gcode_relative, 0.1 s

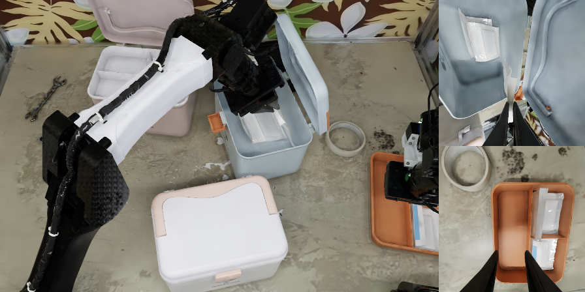R 244 -350 75, 28 -7 -96, -21 -98 0, 43. L 367 -99 197, 11 -54 -83, 22 -81 55, 9. Camera -98 16 789, 54 -2 -84, -3 -100 0

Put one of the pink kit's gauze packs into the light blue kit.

T1 G91 G1 X0.0 Y0.0 Z0.0 A0.0 B0.0 C0.0 S43.3
T2 G91 G1 X0.2 Y-3.6 Z-11.4 A0.7 B0.1 C-0.1 S0.0
